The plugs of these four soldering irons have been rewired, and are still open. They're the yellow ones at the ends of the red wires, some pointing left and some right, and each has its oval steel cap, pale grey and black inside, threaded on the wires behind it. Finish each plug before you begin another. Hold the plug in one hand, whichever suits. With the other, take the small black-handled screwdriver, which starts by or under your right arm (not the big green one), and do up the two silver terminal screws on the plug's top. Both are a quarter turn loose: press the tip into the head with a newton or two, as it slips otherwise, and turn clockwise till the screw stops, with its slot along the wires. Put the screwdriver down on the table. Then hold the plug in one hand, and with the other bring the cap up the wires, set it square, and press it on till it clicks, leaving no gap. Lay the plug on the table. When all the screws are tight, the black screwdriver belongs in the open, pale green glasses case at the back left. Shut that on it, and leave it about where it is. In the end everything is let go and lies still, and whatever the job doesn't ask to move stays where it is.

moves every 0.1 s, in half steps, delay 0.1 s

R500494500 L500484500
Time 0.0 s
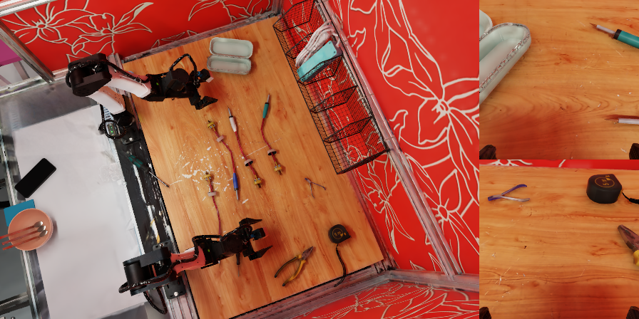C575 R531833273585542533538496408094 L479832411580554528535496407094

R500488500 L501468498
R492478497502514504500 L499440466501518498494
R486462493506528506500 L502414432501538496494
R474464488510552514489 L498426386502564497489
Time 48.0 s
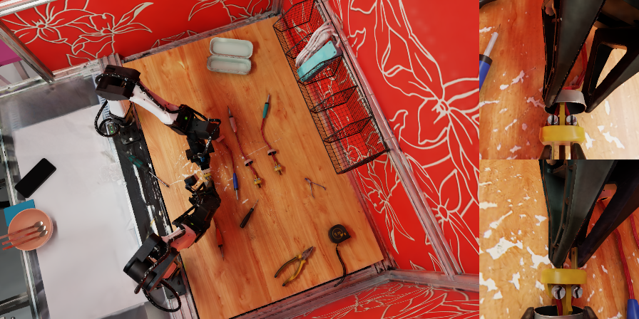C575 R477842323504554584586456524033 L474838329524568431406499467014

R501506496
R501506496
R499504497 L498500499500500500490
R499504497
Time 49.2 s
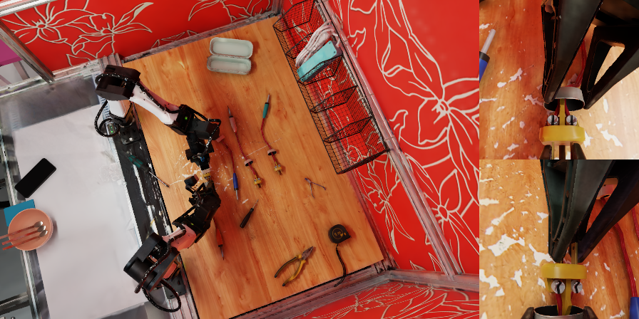C575 R477843323504555584587456525033 L473838329523568431406499467014

R502498501499502497490 L500500500500500500490
R502494504500502493490
R500494507500502493490 L500500500500500500504
R501494510500502493490
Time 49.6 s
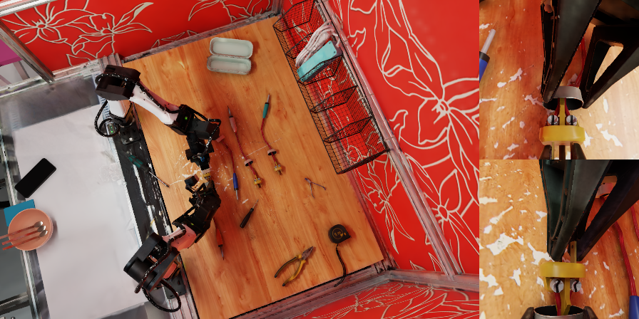C575 R478843323505555583586456524033 L473838329523568431406499467014

R498492513
R499490516 L500500500500500500490
R500488519
R500488522504500498490 L500500500500500500504
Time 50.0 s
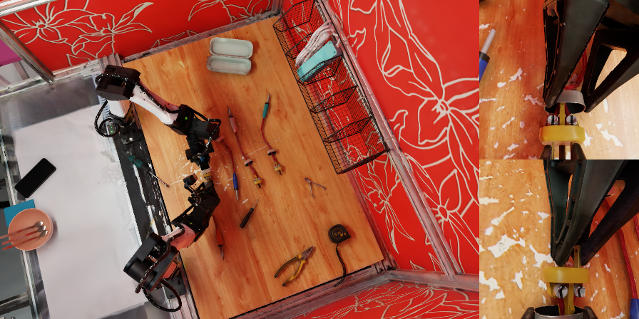C575 R477843323506556583585454525033 L473838329523569431406499467014

R500486526507498500490
R498482532509496501490
R497478537513496502490 L502496497498502499490
R494474542516494501490 L502494494
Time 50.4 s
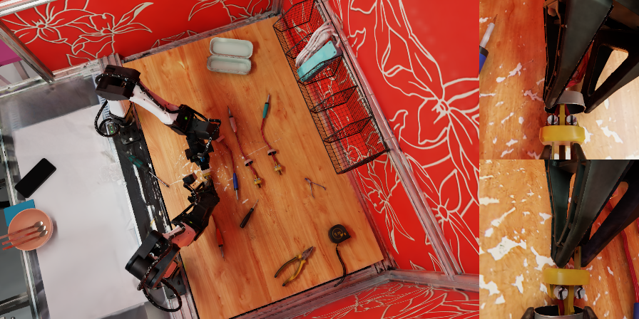C575 R477844325506555583585454525033 L473839330523570432406498466014

R493474543518492502490 L503492495495502497504
R489474543517490504490 L503492495
R486474543517490504490 L504490493495502497500
R483472544518488505490 L503490488495504497490
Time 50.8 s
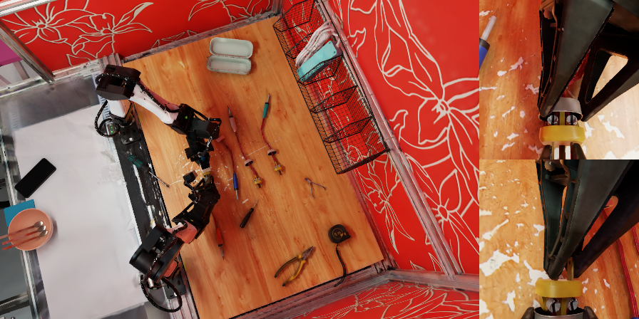C575 R477844328505552585585452524033 L473840331523571433407497464014

R482470546518486505490 L504488486493504496490
R480466549521486504490 L504486483492506494504
R479462551521484504490 L505482482492506494500
R477462549521484504490 L504482479490508493500
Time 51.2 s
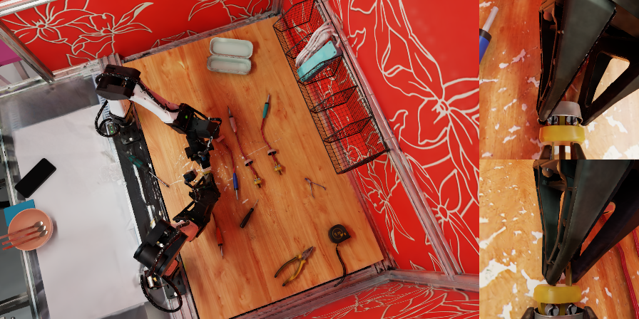C575 R476844331502548588585452524033 L473841332524572435407497463014

R482466541517486504490 L503484481492508494490
R482466538515488503490 L503482478490508493490
R483464537515488503490 L504480476490508493504
R482462534515488503490 L504480476490508493500
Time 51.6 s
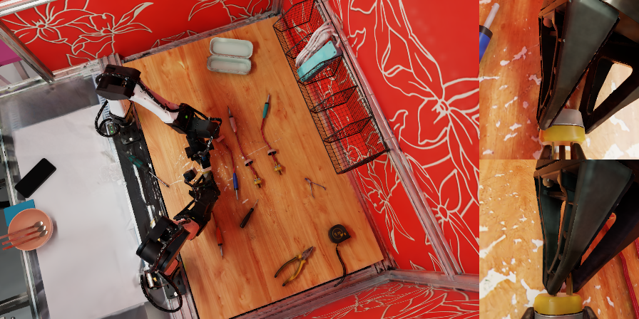C575 R476844332502548588585453524033 L473841333524573436407497463014

R482462534516488501490 L504480476490508493500
R481462536516488501490 L504480476490508493490
R481464536516488501490 L504480476490508493490
R482464534516488501490 L504480476490508493504
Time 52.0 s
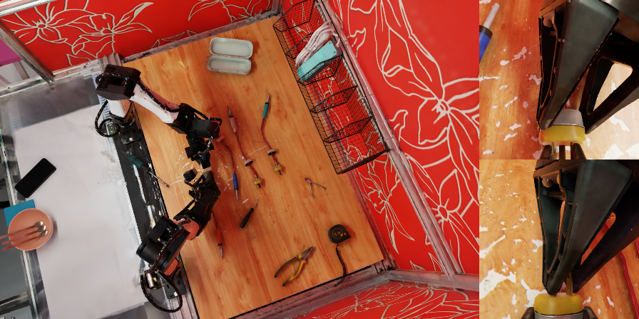C575 R476844332502548588585453524033 L473841333524573436407497463014

R491468511506494499490 L504480476490508493500
R497472486495500497490 L502478475488508492500
R501476477491504496490 L502478475488508492490
R504482472488506497490 L503482481492508494490
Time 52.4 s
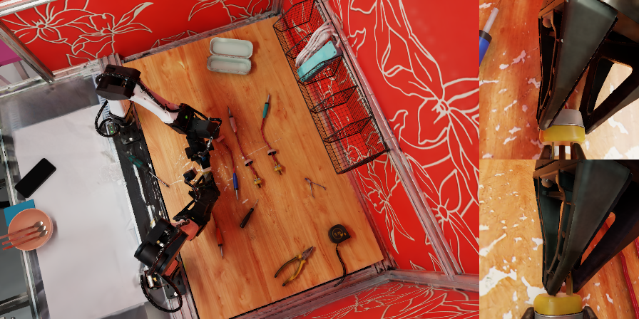C575 R477842329504550587585453523033 L474840331524570433406499465014

R503492478491504499490 L499492490496504499504
R502500482491504499490 L498496499
R500502488493502500514
R499504490493502500500 L499502504502498501490
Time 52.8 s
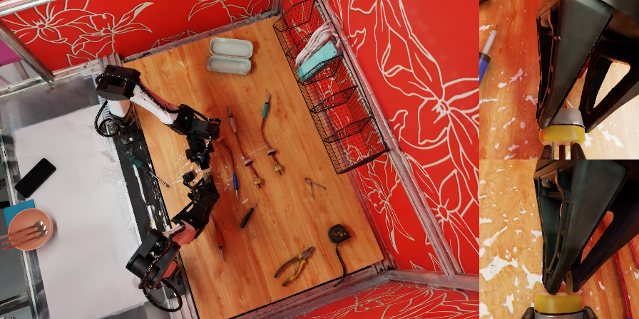C575 R476841328505552585585453524034 L473838329524568430406499467014

R501506491494502501507 L499504504
R502500494 L501510513508496503504
R512484474 L502512516508494503500
R518472454 L502514516508494503500
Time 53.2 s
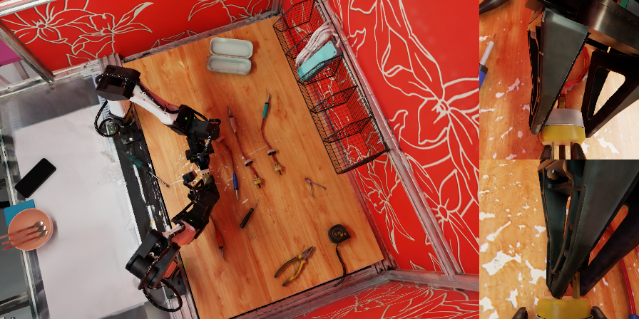C575 R477842326505554584585454524044 L473837328523566428405499469014

R521462439 L500530514492494497490
R511464436 L500546512476496493490
R498482456496494502500 L494554508468498494504
R482502476494490506500 L501546503468498494500
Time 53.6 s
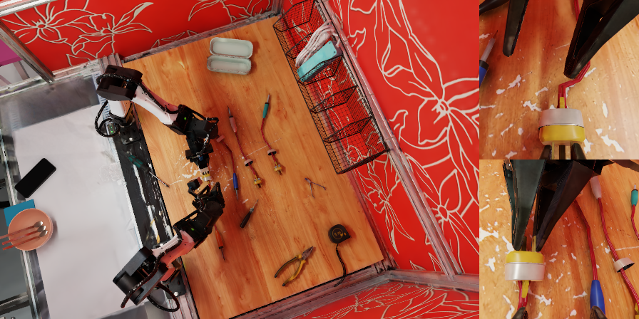C575 R484834318511551585585450519044 L473841329525562426405500468014

R474514492494490508500 L507516493475500491500
R479512496496492507500 L507498493482500491490
R484506499498494506500 L502500497489500498490
R486504500498494506500 L496506499493500503504
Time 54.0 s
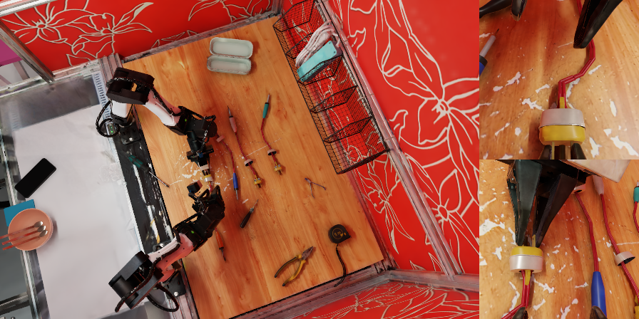C575 R483835316509553584585452521044 L474844329528553420405501468014

R488502500499496504500 L492512502496498507500
R492500502 L491514503496498507500
R496498502 L491514503497498508490
L493510503
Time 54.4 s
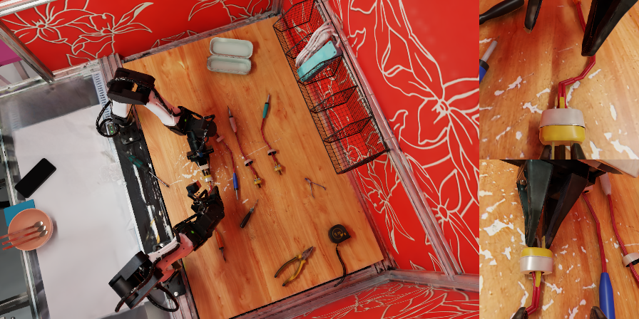C575 R481835316506554584586454523044 L473844329528551419405500468014

L497504501499500502504
hold
hold
L499502502500500500490
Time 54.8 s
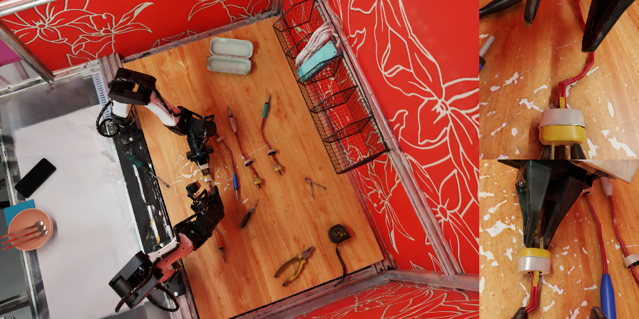C575 R481835316506554584586454524044 L473845329527551418405499467014

hold
L499500502502500501504
hold
hold
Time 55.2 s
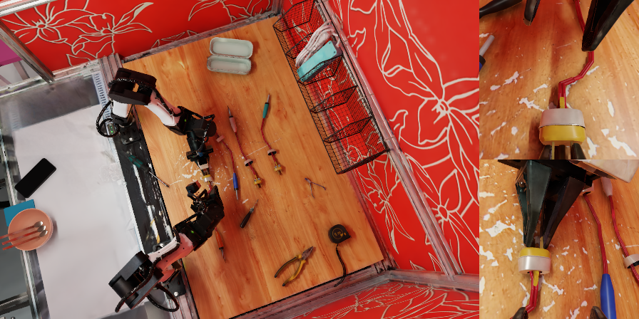C575 R481835316506554584586454524044 L473845329527551418405499467014

R503480499 L500500500502500501514
R504464498
R535452465503520514500 L500498500500500500508
R567448434504542527500
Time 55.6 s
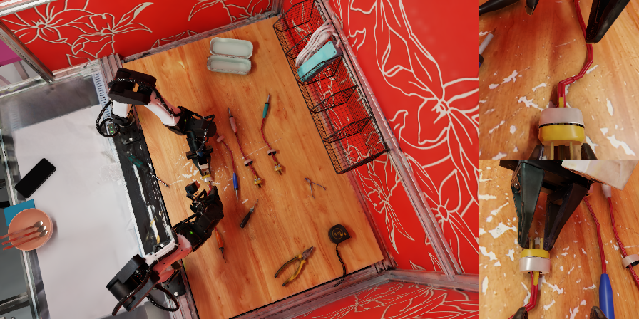C575 R480833315506553584586454523044 L473845329527551419405498467027

R595472400506562542500 L503498499
R594496387506566552500
R592520386508566560500 L498484513
R593528389513566561500 L492470526
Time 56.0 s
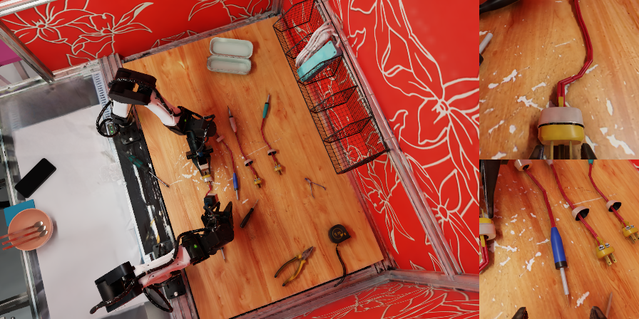C575 R499829295528553580595470486044 L473845329527552419406497467026

R580546419514562555500 L492444531
R565564445514556548500 L491424525
R541558481512538532500 L486416553499498497507
R530548491508526517500 L488416588500492500507
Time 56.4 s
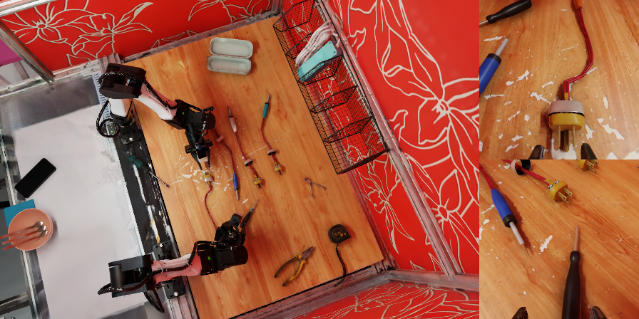C575 R508838284535558574592495460044 L473837334529551419406498465027

R523524494504518505500 L487436625502488501507
R523508494501512498500 L482458639501490503500
R519502493499510497500 L475484639501494506505
R513506494500508500500 L469496638499496504500
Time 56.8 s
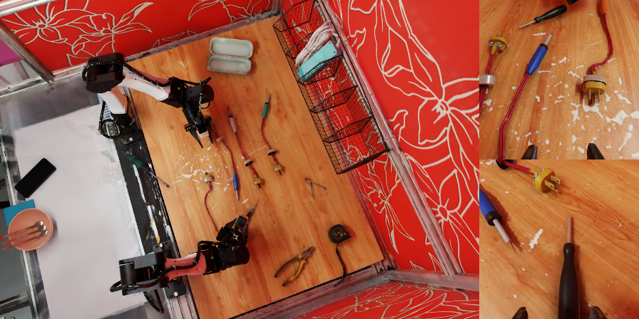C575 R510841284538558573589500454044 L475827360541552425412500452036

R509508494499508502500 L471506632498498503505
R507510493499506502500 L470518629496498502500
R504508493 L474546593496500502500
R503506495 L480564559494502501500
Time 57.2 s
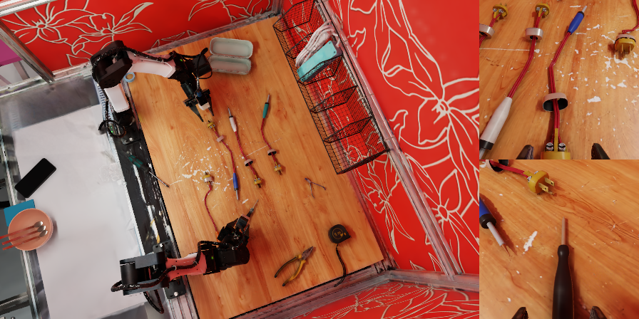C575 R511842284539558572588500452044 L474829386548553430417500444041

R502502497 L486562514496506499500
L493550493497506498500
L498526489498504496500
L498512489
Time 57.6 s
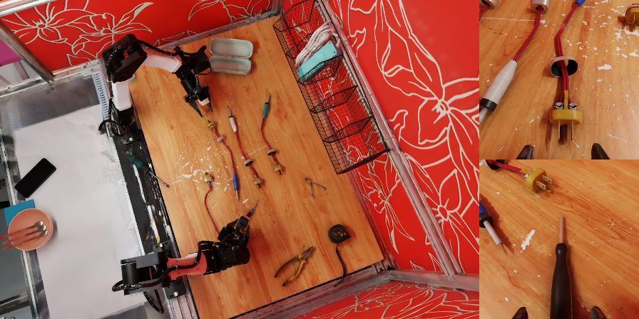C575 R511842284539558571587500452044 L473838388547553429417500445041

L497506491
L495506489494502501500
L493506488494504501500
L492506487493504503500
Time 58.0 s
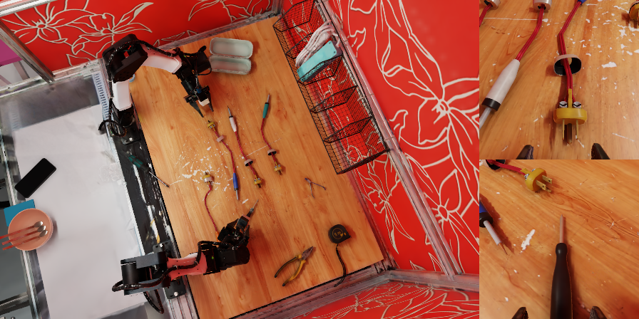C575 R511842284539558571587500452044 L473838388548552429417501445041

L491504489493502503500
L492502490
L494500491
L498500496
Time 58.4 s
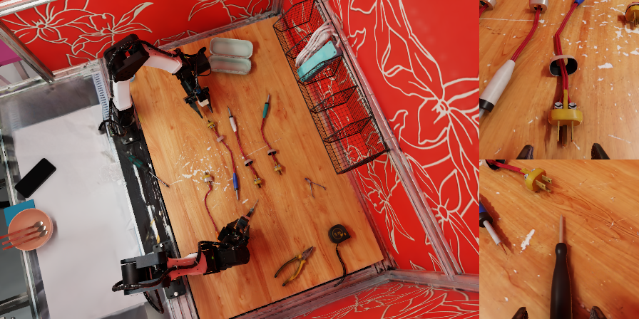C575 R511842283539558571587500451044 L473839387547551428416500446041

hold
hold
hold
hold
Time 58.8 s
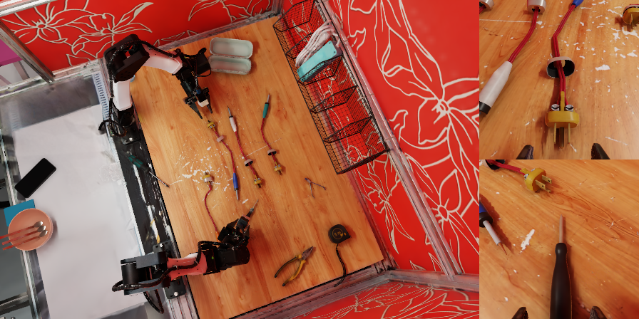C575 R511842283539558571587500451044 L472839387546551427416499446041

hold
R506512509 L504512493501502498500
R511522517500502500500 L512524486
R516530520 L516532479
R519526522501504496500 L519534479501502498500
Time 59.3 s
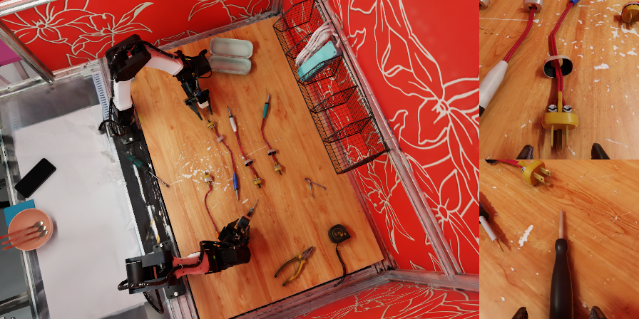C575 R511847285537560571587503451044 L473842384544551426415498448041

R522514514501504491500 L519524489
R519504510501504491500 L519518496
R517494507501504491500 L513508502
R513490506503502492500 L511504502
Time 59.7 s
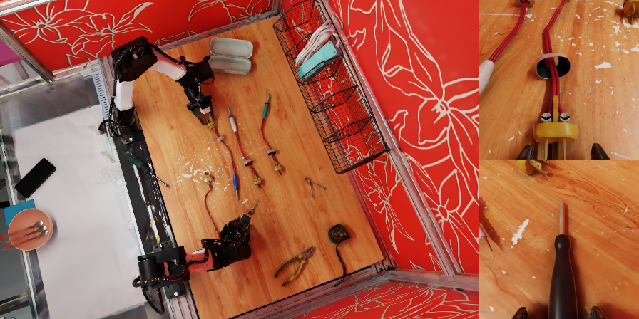C575 R512850286539560570587502450044 L474845382544551426414499449041

R508492506502502494494 L508502503503498499490
R505494503501502496494 L506502502503498499490
R505496503501502498492 L506502502502498501487
R505496503501500498495 L505502503502498501492
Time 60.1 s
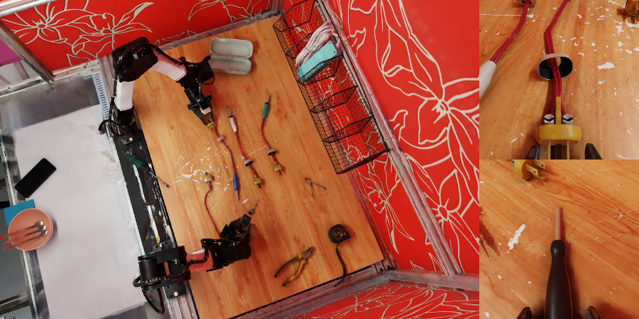C575 R513849286541559570586501450036 L475845382544551426414499448028

R503498502501500498492 L505502503502498501490
R503498502501500498494 L503502502502498501494
R502498501500500500492 L503502502503500499493
R502500501500500500495
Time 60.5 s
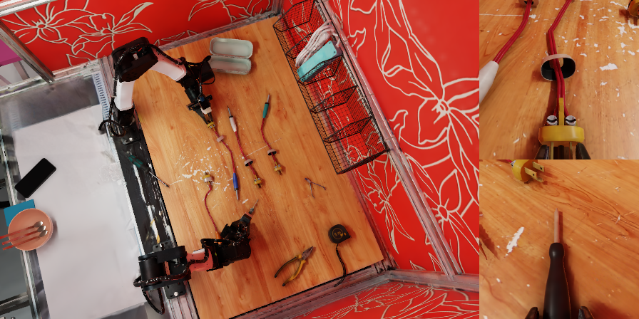C575 R514849286541558570586500449026 L475845382545550426415499448017

R500500500500500500489 L499502502502500501494
R500500500500500500491 L501502503502500501495
R500500500500500500488 L499502502502500501494
R500500500500500500490 L499502502502500501494
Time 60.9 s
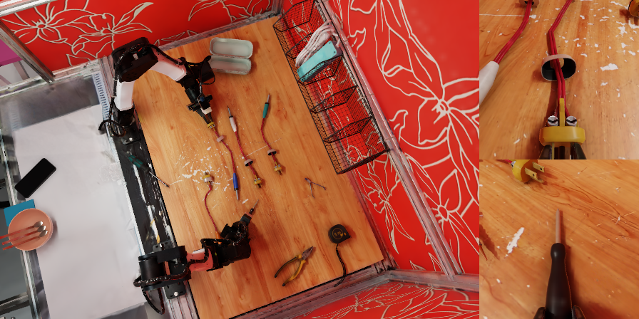C575 R514849286541558570586500449018 L475845382545551426415499448014

R500500500500500500491 L501502503502500501495
R500500500500500500491 L501502503502500501504
hold
L499502502500500500490
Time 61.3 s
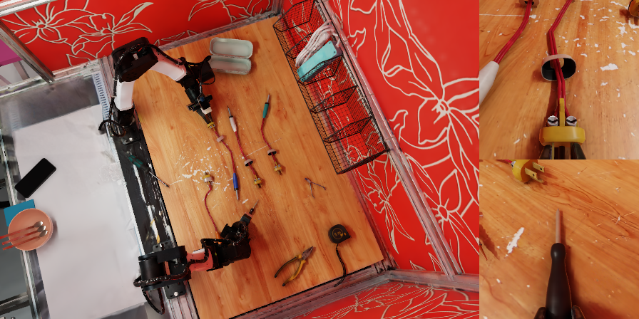C575 R514849286541558570586500449018 L475845382545551426415499448014

R500480500 L499500502505500496490
R499462502 L499498502509500494504
R485412523489498505490 L499494502516502487500
R475368546482496510490 L499490502525502480500
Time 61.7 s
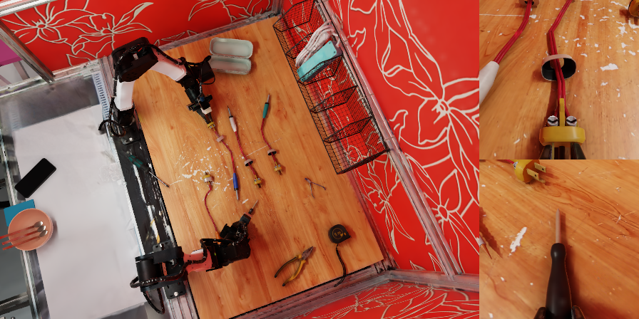C575 R513846287540559570586500450018 L475845382545551427415500448014

R447362580472496517490 L501486503531504475500
R416398591463500531490 L501484503532504473500
R391456593453506543490 L505480503531504470500
R389480585447512544490 L505478503531504468500
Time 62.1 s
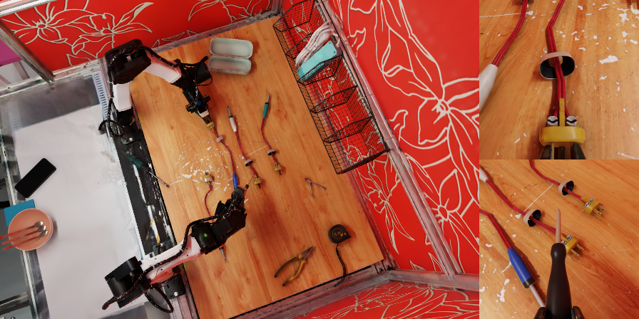C575 R503820309531566568592497461018 L474845382548557433414514450014

R403480585446516539490 L508476503529506467500
R414472590446518531490 L509472504530506465500
R420470596449518526490 L512470503530506465500
R419472598450516525490 L511468502530506465500
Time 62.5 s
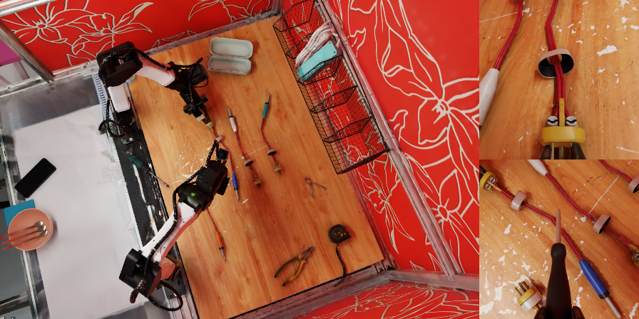C575 R486814332518584552593503464018 L473844382553560440416529455014

R422484600451514523490 L511468502530506465500
R425496599450510522490 L511470502529506464500
R449532577451508520490 L511470502526506467500
R469562551451506520490 L512472503523506469500
